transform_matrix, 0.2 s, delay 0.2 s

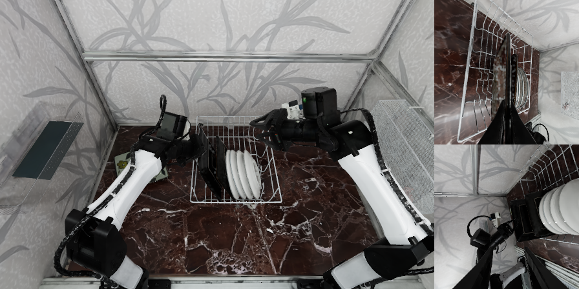R 345 -58 397, 49 73 -49, -21 -44 -87, 47. L 387 108 248, 50 -51 -70, 7 -78 62, 7. Camera -117 65 882, 64 -1 -77, 0 -100 1
right matrix: 0.850 -0.207 0.485 0.345 -0.523 -0.445 0.727 -0.058 0.066 -0.872 -0.486 0.397; gripper: 0.047
left matrix: 0.862 0.069 0.503 0.387 0.362 -0.778 -0.514 0.108 0.356 0.625 -0.695 0.248; gripper: 0.007

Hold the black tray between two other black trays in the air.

right matrix: 0.849 -0.207 0.486 0.345 -0.524 -0.444 0.727 -0.058 0.066 -0.872 -0.485 0.397
left matrix: 0.804 -0.008 0.595 0.385 0.334 -0.822 -0.461 0.123 0.493 0.569 -0.658 0.322; gripper: 0.000
